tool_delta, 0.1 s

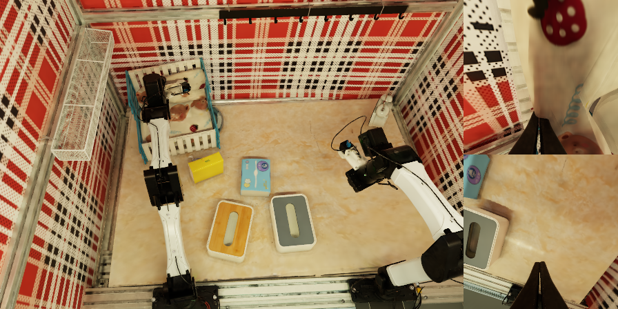R 383 940 459, -11 97 21, 89 0 46, 0. L -276 923 861, -18 36 92, 7 93 -35, 0. Camera 1107, 0 86 51, 100 0 0

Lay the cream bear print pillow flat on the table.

R500500500500500500500 L501506480488500500500
